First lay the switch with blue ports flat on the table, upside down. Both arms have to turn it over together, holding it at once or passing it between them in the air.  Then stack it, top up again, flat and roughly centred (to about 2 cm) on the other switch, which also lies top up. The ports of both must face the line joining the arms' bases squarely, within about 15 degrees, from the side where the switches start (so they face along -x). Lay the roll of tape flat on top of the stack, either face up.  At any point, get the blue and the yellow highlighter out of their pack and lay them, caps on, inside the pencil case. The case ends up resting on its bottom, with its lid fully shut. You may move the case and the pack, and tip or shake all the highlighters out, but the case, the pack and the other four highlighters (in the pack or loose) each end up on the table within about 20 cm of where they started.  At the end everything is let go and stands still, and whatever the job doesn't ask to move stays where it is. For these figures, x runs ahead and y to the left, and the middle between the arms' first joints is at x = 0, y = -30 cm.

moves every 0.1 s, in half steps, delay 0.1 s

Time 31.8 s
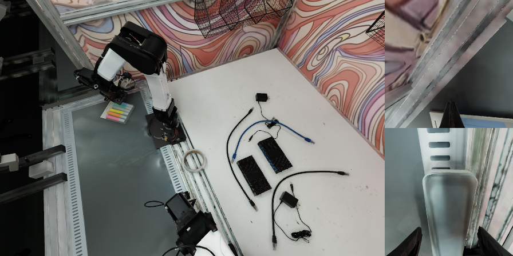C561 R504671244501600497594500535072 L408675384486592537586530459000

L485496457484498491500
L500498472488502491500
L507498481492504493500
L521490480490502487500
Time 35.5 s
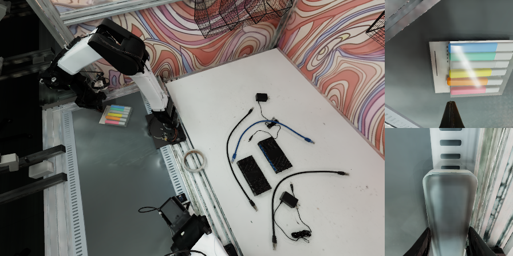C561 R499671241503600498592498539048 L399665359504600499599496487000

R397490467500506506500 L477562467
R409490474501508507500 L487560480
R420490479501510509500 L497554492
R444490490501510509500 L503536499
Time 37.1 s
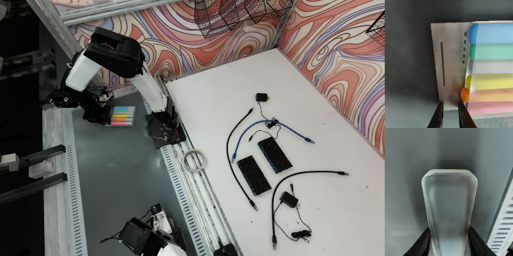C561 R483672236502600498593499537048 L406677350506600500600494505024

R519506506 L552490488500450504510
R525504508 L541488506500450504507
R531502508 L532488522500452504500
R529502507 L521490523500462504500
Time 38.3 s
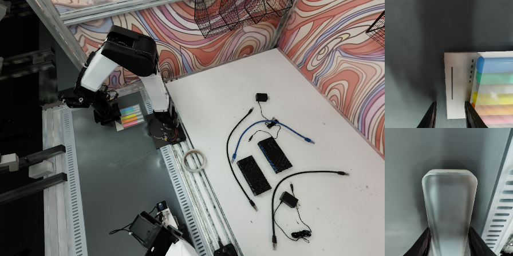C561 R486672237499600498593502537048 L413676351501600499593499537035

R508502501 L520496508504498495500
R508502501 L519500507503500493500
R508502501 L519502507503500493500
R508502501 L517502507504500491500
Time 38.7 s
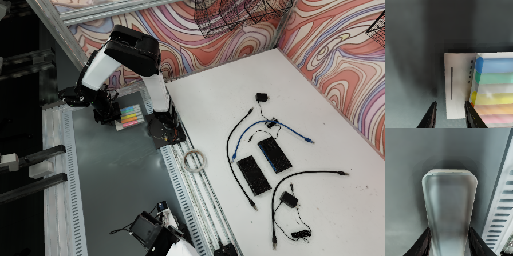C561 R486672237499600498593502537048 L414675351500600499593500538035

R506502500 L517504507504500491500
R506502500 L517502507503500493500
R506502500 L517502507503500493500
R506502500 L517502507503500493500
R506502500 L515502506503500493500
R506502500 L515502506503500493500
R506502500 L516502504503500493500
R506502500 L515502506503500493500
R506502500 L515502506503500493500
R515502500501500492500 L515502506504500491500
R524502499503500488500 L516500504504500491500
R534502501503502482500 L515496506505500487500
R543502500505502476500 L517494507506500485500
R543500500507502471500 L517488505508500480500
R546500499508502464500 L519486506510500476500
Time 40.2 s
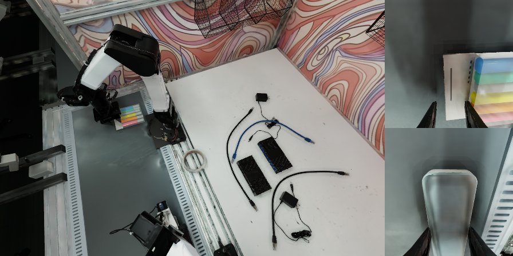C561 R486672237499600498593502537048 L414673351502600500592498538035

R549496500511504457500 L521482506511500472500
R551492501512504453500 L522480504511500472500
R553488502515504446500 L528474505513502467500
R555484503517504442500 L532470506515502463500
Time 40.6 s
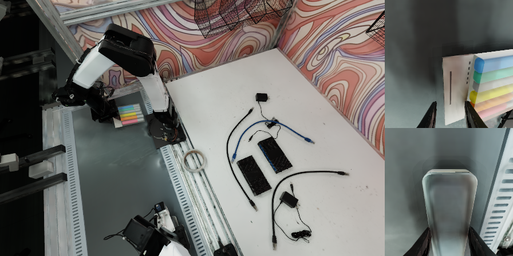C561 R486672237509600502592491537048 L415670352513599505591487539035

R555480503519504436500 L538468507516502461496
R553476502522502434500 L542466508516502461500
R553472502524502428500 L545464507514504465491
R551468501525502426500 L546464508513504467493
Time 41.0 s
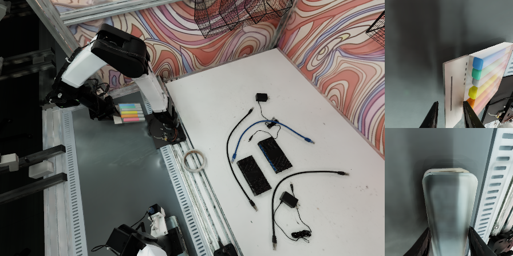C561 R486671237530595510588469535048 L418665354527596512588470538028

R545466501526502424500 L543464504511504472489
R540466501526500424500 L540468503507504477493
R532470500526500429500 L538470502506504481489
R522476500524500434500 L534470501504504484492
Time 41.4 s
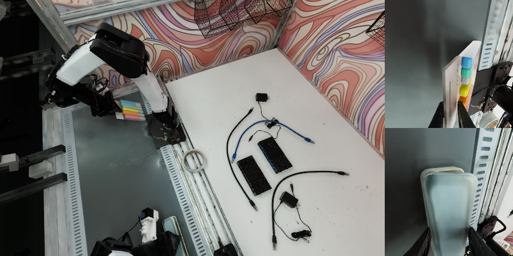C561 R485669237554582520576442530048 L423659356538591517584459536014

R513484499517500451500 L532474500503504486493
R505492498514500465500 L529476499502506490500
R504496500508500480500 L519484497500508496494
R503498499504500489500 L506494491497508503500
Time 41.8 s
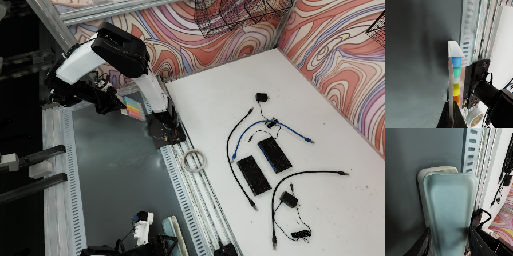C561 R484669236567570525565428526048 L430654359547586521578448535001

R504500500503498493500 L496500488495508507500
R504500500503498493500 L487502484496506511500
R504500500503500493515 L481502484494506515500
R504500500503500493515 L479504483494506515499
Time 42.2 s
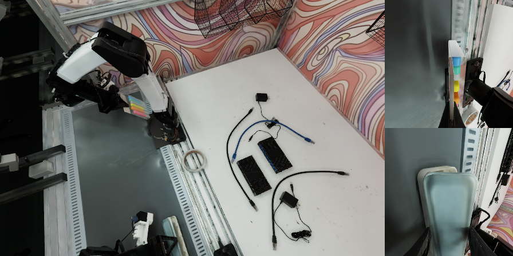C561 R484669237567569527564428526052 L432654359550584521577446534001

R504500495502502494510 L479504483494506515499
R500498489 L477504482494506515499
R500496489500506500500 L477506482495506513499
R499496491500506500500 L478506485495506513499
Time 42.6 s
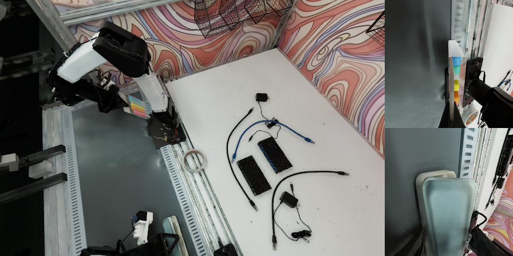C561 R485669238569567529561426527062 L432653359549585520578447534001

R501496492500506500500 L473500487491504518499
R501496492500506500500 L468494489488500525499
R504494491 L457482494482498540499
R506494491496504499500 L449472499477494553499
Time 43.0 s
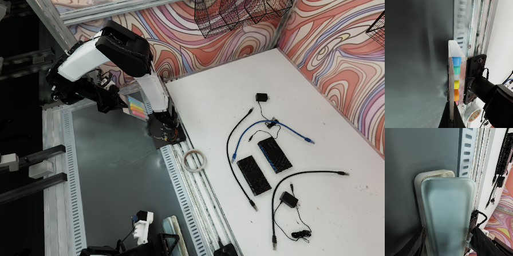C561 R485669238569566528562425525062 L431652358544589516582453534001

R495488485494504500500 L444472506473492562499
R485482479491504501500 L443478507473488567499
R473476470476506516500 L449488508474486565499
R463474464461510532500 L454498507473484562499
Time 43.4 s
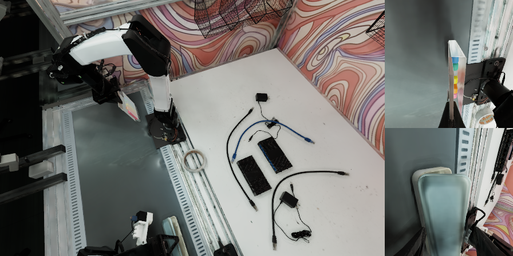C561 R483667236569568525563426525062 L427646359515599504592485536001

R476470469436516548500 L453502509472484564499
R480464479416520565500 L449500510473482567499
R485468500412520585488 L449502510476480570499
R482484508414516597488 L442504509477476575500
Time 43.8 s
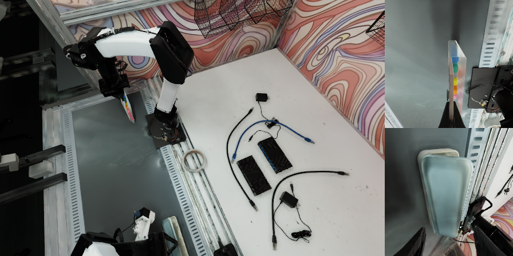C561 R484661234555583490580451534058 L429645362490599492593513535001

R473500513434504616478 L444508510476476577500
R461504521455500633484 L445504514480476578500
R464506531483496644475 L451508515481476579500
R461500545509494650484 L457508517485474580500
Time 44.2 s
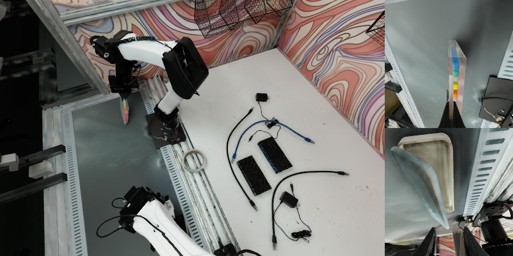C561 R491661236509590457596503527029 L429649363462590477585543531001

R470508548532496640480 L461506521491476582500
R478510549548496629488 L466502525495478582500
R483512543548498597486 L474508526497482577500
R484508539543498569493 L482514529498486570500
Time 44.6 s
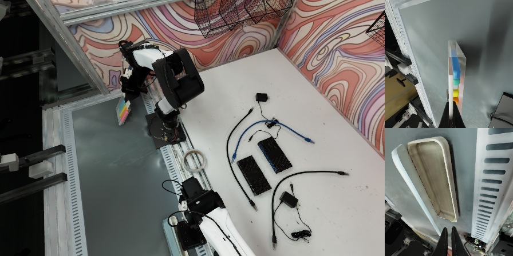C561 R497665236459584463586549516000 L430654366439572468569568522001

R473498541537494547500 L484516524499488556500
R469492539533492537500 L488514519503490542500
R467486540531492530500 L488506513510490528500
R470486538528492526500 L490502509512492520500
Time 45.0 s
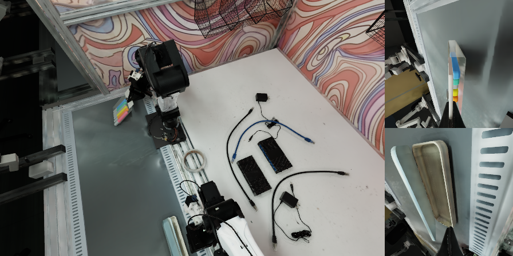C561 R497666236451581467580556519000 L430658368428559463557580517001

R471488536527494524500 L496498505509492514499
R471488534525494523500 L501494503508492512499
R477490532522496520500 L511488504504492510500
R481494527517498516500 L517480505504490510500
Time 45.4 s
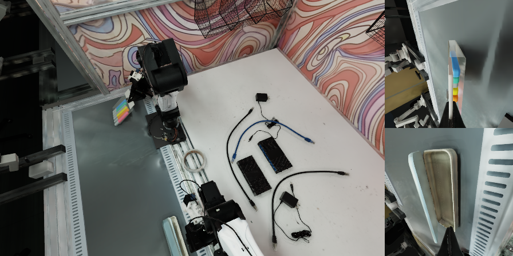C561 R495665238447579471576560524000 L431658368428558463555581519001

R487498521513498510500 L523474513505492509500
R491500516509500506500 L525470519509490510500
R496500509 L529470520510490508500
R500500504 L529474518508490507499
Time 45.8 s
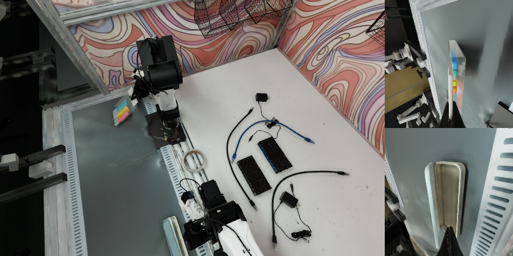C561 R494665240443578475573562528000 L436654370427557463555582518001

L532474517509490506499
L532476517509490506499
L532476517509490506499
L532476517507490505499
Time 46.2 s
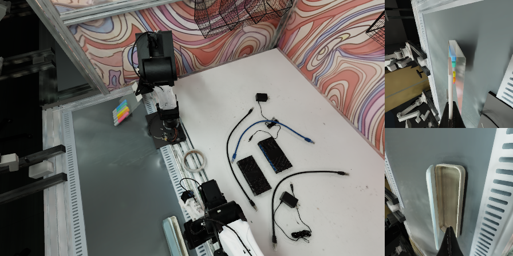C561 R494665240443578475573562528000 L441650373427558464555581520001

L533476515506490502500
L535476516506492502499
L532478517506492502499
L531478519506494502499
